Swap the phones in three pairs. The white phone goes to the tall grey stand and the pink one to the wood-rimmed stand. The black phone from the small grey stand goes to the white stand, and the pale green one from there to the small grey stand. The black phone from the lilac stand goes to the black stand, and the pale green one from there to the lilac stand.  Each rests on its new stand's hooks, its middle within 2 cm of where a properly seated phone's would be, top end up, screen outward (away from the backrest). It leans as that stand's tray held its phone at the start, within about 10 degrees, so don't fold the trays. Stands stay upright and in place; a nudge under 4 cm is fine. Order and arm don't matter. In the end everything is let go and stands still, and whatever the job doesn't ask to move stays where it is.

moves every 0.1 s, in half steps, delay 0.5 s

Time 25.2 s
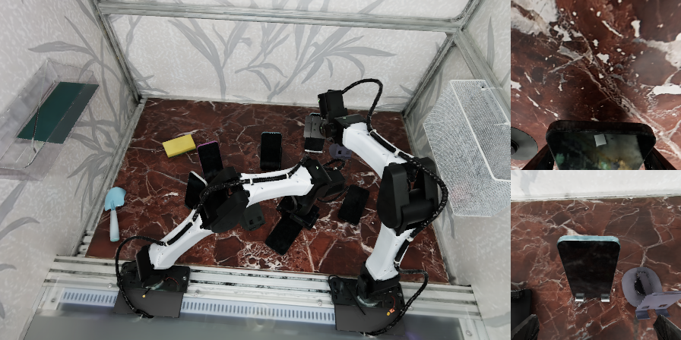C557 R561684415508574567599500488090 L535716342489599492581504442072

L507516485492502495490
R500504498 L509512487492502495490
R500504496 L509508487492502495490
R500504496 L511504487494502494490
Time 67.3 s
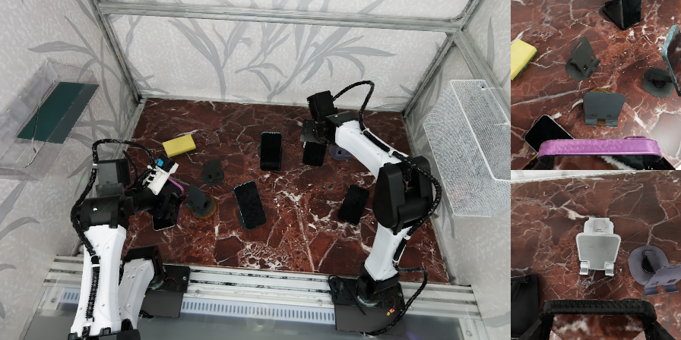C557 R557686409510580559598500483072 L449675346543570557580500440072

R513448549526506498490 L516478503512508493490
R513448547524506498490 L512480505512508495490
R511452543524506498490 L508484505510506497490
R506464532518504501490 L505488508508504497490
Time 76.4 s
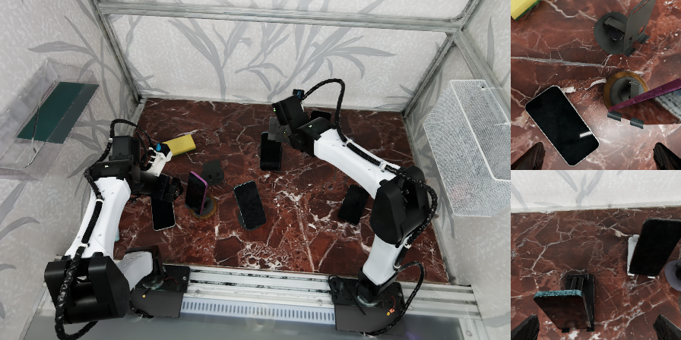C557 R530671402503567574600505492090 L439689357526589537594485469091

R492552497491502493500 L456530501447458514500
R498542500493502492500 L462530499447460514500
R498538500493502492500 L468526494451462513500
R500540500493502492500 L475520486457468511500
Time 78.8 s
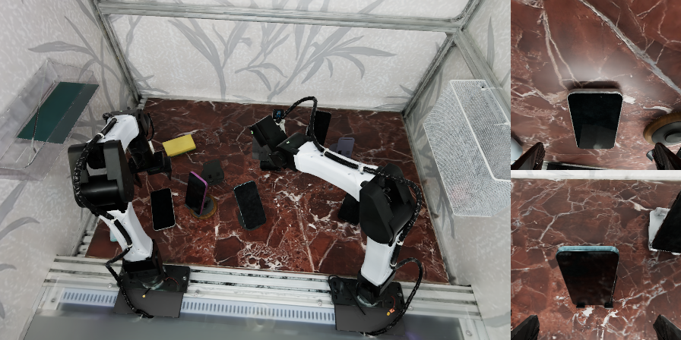C557 R520683393503572569600501496090 L423705371507598483596498528091

R498496502
hold
R500496502
hold
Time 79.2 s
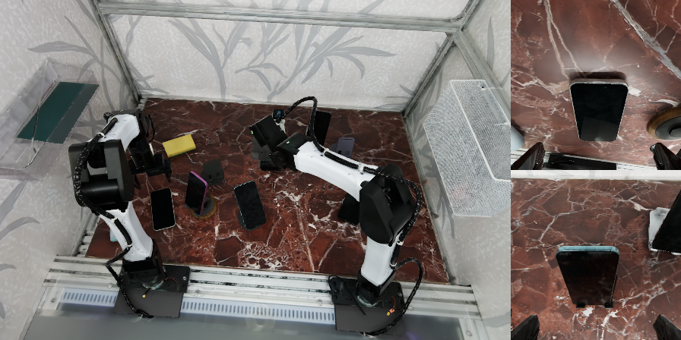C557 R520683393503572569600501496090 L423704368507597479596500528091

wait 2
R494498530506500504500 L502528500495500492500
R490500559510498505500 L506554498491500487500
R485518573510498505500 L508574493487500483500
R491534575508498503500 L509576489485502483500
R494536557 L507558487489500487500
R493528547 L505546490493500488500
R491518541504498504500 L505538490495500490500
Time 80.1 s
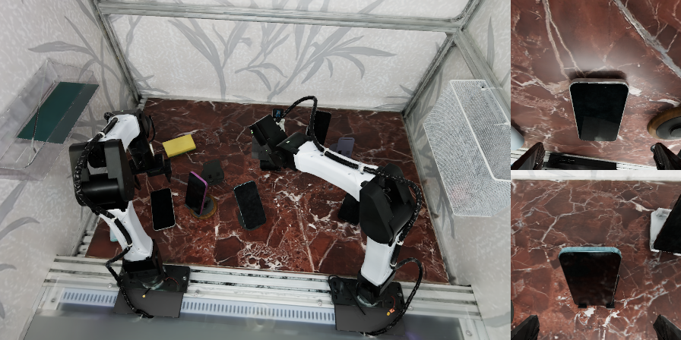C557 R518682395501571570600502497090 L423707368507597476596499528091

R493514541504498504500 L505536490493500490500
R498512532 L505530488495500490500
R499518520 L505522488495500492500
R501520512500500500500 L503514488496500494500
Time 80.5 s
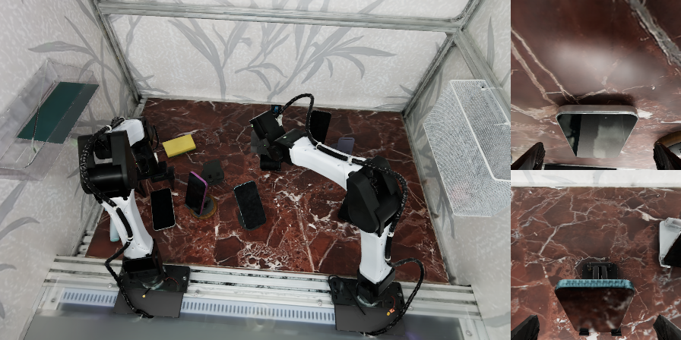C557 R518688404501571571600502497090 L424717367512594469596497528091

R499522508 L503510488
R500528506498500498500 L503510486496500498500
R502530504498500496500 L505510486496500498500
R502528504 L505510486
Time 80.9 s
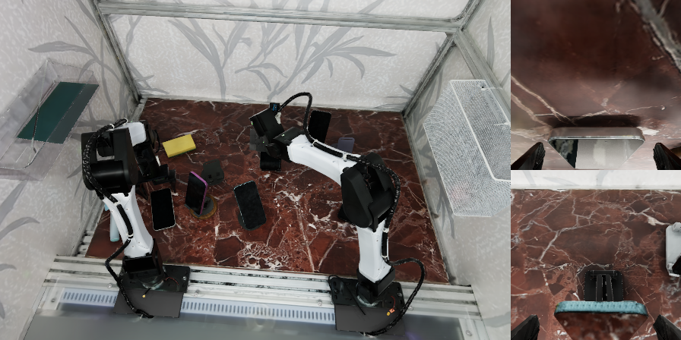C557 R517690408500570571600503497090 L424720367513594467596496528091

R502524504 L503508484
R502520504 L503508484
R502518504 L503508486
R502518504 L503506486
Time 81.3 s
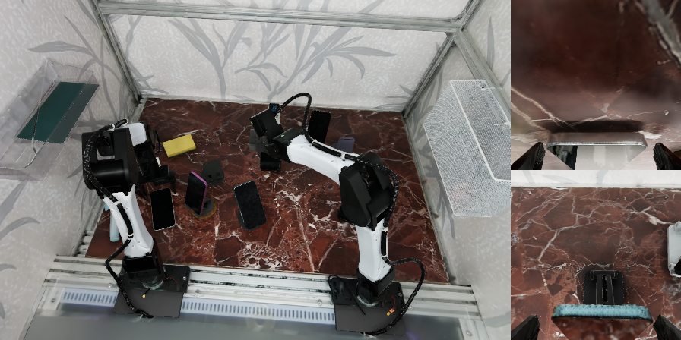C557 R517691408500570571600503497090 L424721367513593467596496528091

R502518502 L503506486
R504516500 L503506488
R506512498 L502502494
R506508498
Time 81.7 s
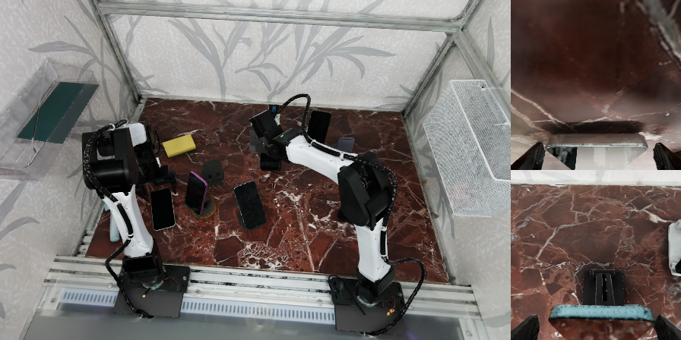C557 R517692408500571571600503498090 L424721367513593467596496528091

R504504500
hold
hold
hold
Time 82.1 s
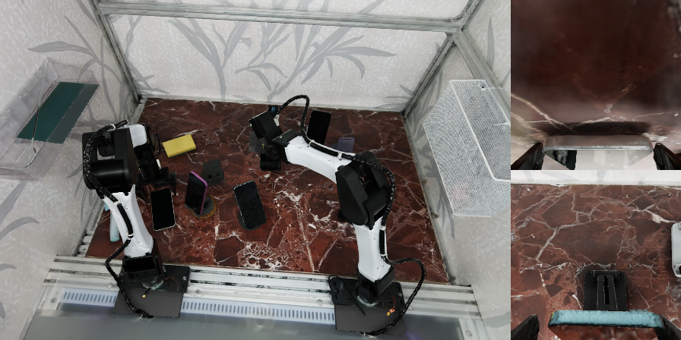C557 R517694408500571571600502498090 L425722365513593465596496528091

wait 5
R502498500498502500460 L502502498498502500460
R502498500498502500460 L502502498498502500460
R500498500498502500460 L502500500500500500460
R500498500498500500460 L500500502500500500460
R500498500498500500460 L500500502500500500460
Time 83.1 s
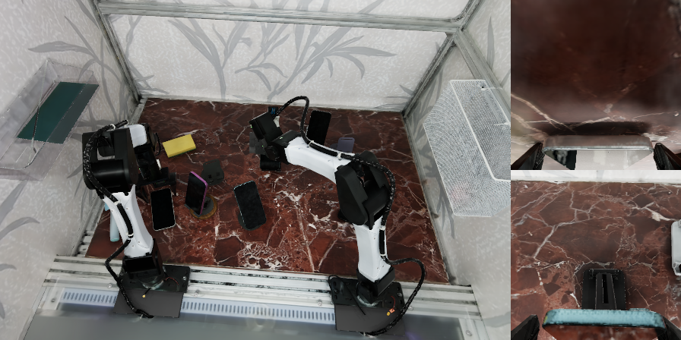C557 R517695408500571571600502498090 L425722365513593465596496528091

R500498498498500500460 L500500502500500500460
R502488498 L500476498
R506478496498502498490 L500452496498500500490
R508468499 L500428496
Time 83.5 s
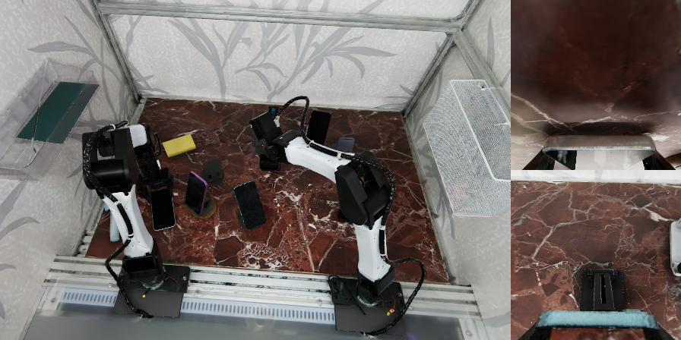C557 R517695408501571571600501497071 L425722365513593465596497528071

R504458504500500498490 L500404496
R503436510 L495386520515502507490
R499418516 L491376539527502512490
R522404498506496506490 L492372559537502515490
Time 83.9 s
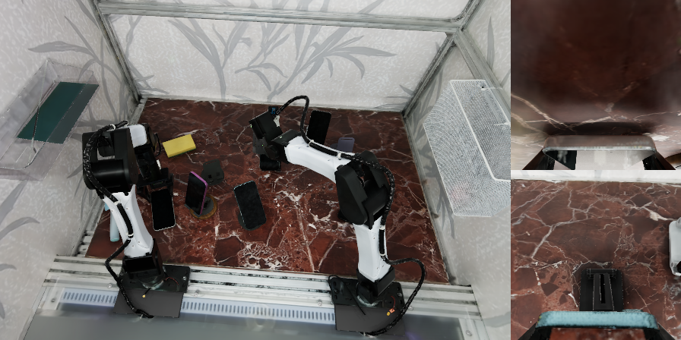C557 R518695408502572569600500497071 L425722365514592464596497528071

R546400477506496506490 L495372571543500515490
R574416463506494506490 L503382568541498515490
R583414460511494507490 L504392564537496513490
R578418470515492509490 L506400558535494514490
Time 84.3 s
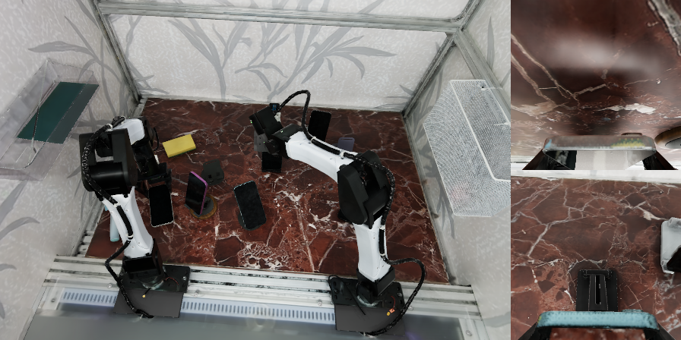C557 R519691408504574568600498496071 L424714367513593466596496528071

R573436481515492509490 L510404557535492512490
R567450489513492509490 L514406557535492512490
R568460493513492507490 L516402559539492511490
R546458499515492509490 L511414547533492510490
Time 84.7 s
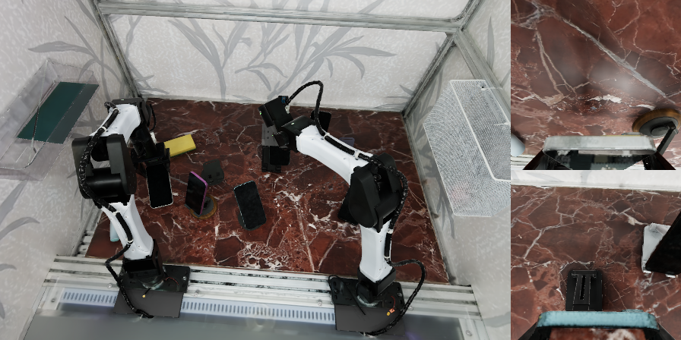C557 R530682405505574567600498495071 L425698379509599486597495525071

R546458503515490509490 L515412545535490510490
R551458506517490509490 L519406547537488509490
R565460508517492507490 L528396552543488511490
R551460508517492507490 L523402546539490509490
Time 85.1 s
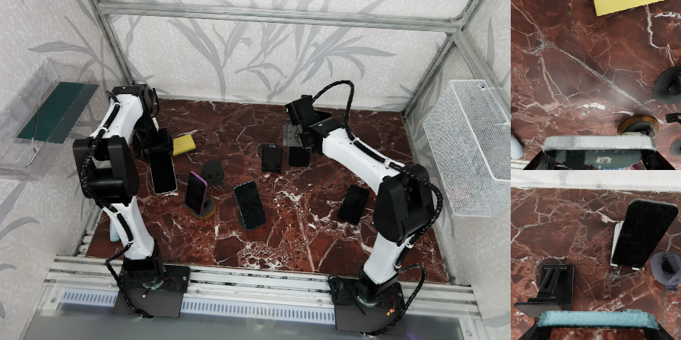C557 R543679402506575566600498494071 L428690386507600496597494525071

R549456511519490507490 L527404542541488509490
R549458513519488507490 L533400542545486509490
R563460514519488507490 L541396543549484509490
R551458514518490505490 L535398544549486507490
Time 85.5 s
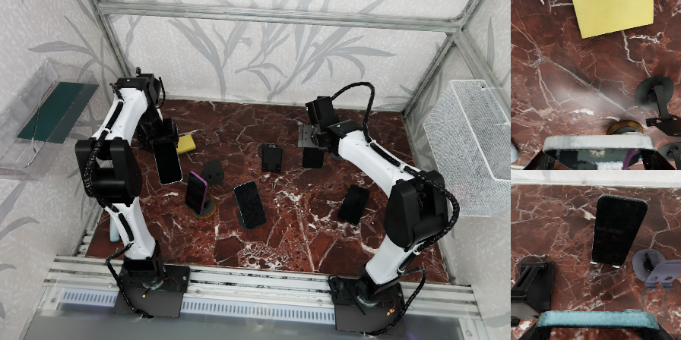C557 R555679401506576565600498493071 L433684392505600505596494526071

R543458515520488505490 L543396541553484506490
R537458513520486503490 L551398535555482508490
R543458513520484503490 L558398532559480508490
R541458511522488502490 L569410515559480508490
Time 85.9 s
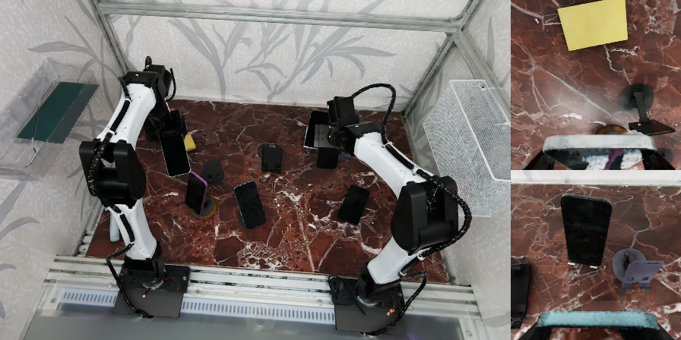C557 R569680402506577564600499492071 L441678395502599514596495527071

R531456512522488502490 L564428502557478508490
R515456509522486502490 L558440494555476510490
R499452512522486502490 L549452489555476510490
R493452511522488502490 L541458487555476510490
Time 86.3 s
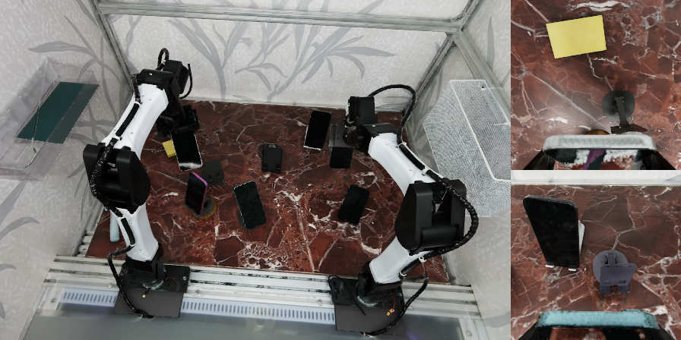C557 R578681403506577563600499492071 L449673397498597524596495528071

R485452511520490503490 L533462484555476510490
R485454509520490503490 L516452501550478504490
R487454509520492503490 L507454508548480503490
R487454509520492503490 L501456508546482501490
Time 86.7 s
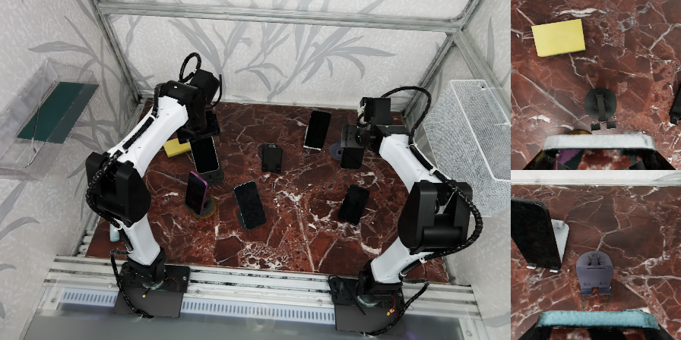C557 R586681403506577564600499492071 L463671392491593536596498528071

R489456511520494503490 L498460504542484503490
R491470511514496501490 L504458502540486501490
R495488508508498501490 L505454508538486497490
R496502504 L497448516536486495490
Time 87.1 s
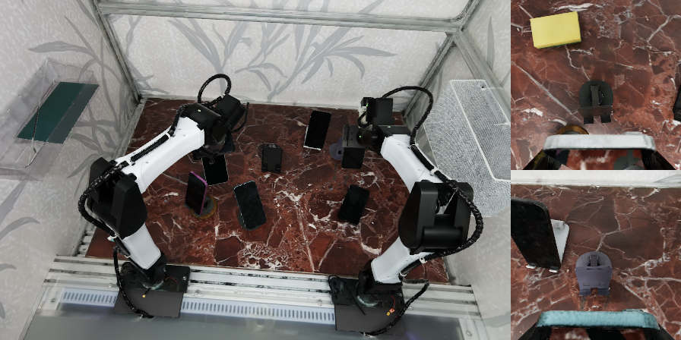C557 R587681403505577564600499494071 L471676384483588545595503530071

R498506500 L495446518536488495490
R498504500 L495448516534490496490
L495452512534492498490
L497454512532492498490
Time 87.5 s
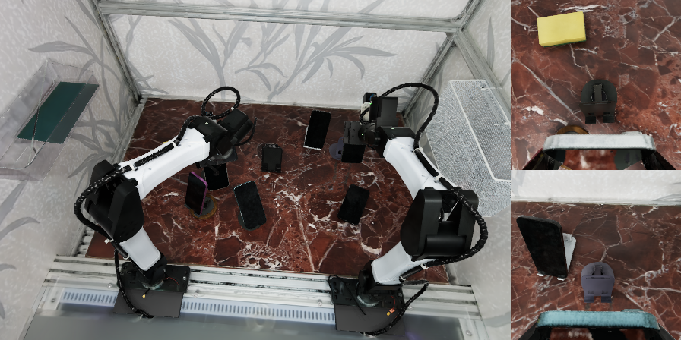C557 R586675404502571571600500496071 L472679380477584549594507533071

L497454512532490498490
L497450516532490496490
L495448518530490494490
L494446523530492494490
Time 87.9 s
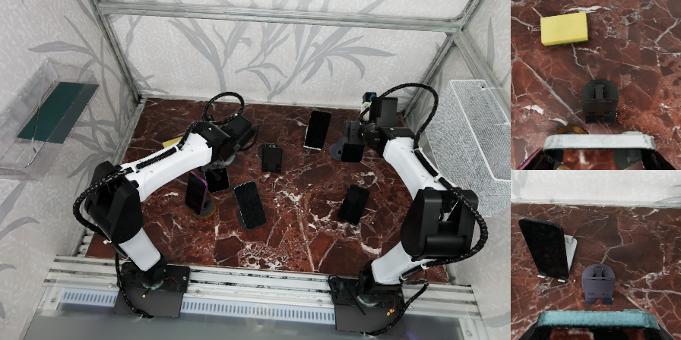C557 R585675404502570571600501497071 L472681378475582551594508534071

L496444522530492494490
L496444522530492494490
L496444522528492494490
L495450520526494494490
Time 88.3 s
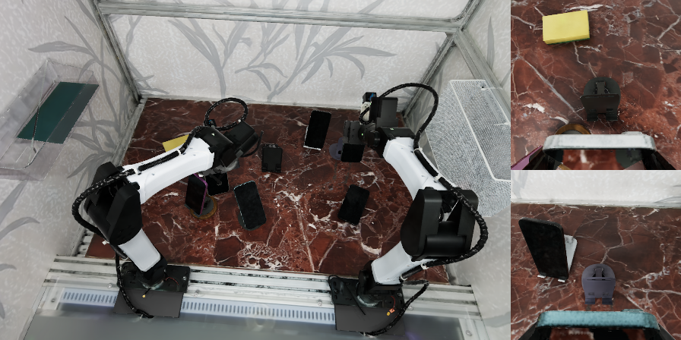C557 R585675404502570571600501497071 L472682377473581552593509535071

L495464516518496497490
L499480512512498499490
L501494508
L502500504
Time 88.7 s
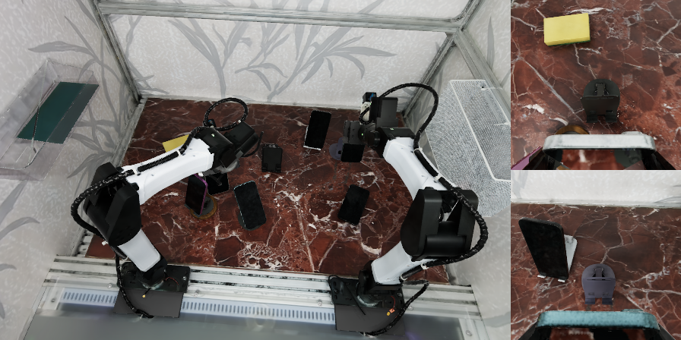C557 R585675404502570571600501497071 L472681378473579554593507536071

hold
hold
hold
hold
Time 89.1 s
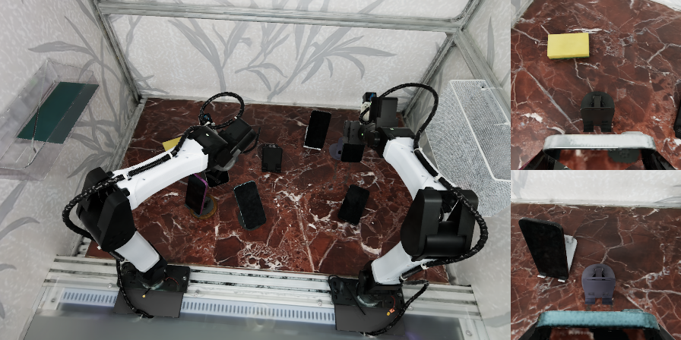C557 R585675404502570571600501497071 L471675380473575561592501538071

hold
hold
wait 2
R502502530504500500490 L493514521498502504490
R504504560508500499490 L485524543500502506490
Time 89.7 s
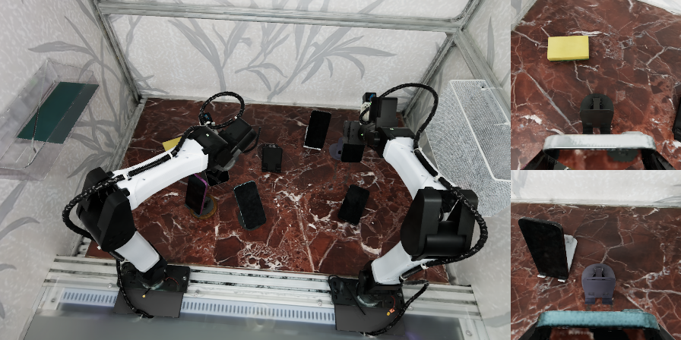C557 R585675404502571571600501497071 L471675380473574562592501539071

R504500560508500499490 L487526543500504506490
R505496566512500499490 L483530545500504506490
R509490568516500499490 L485528545502504504490
R509492572516500499490 L487528545
R511500567516502499490 L487532543
R512502553514502499490 L492534531
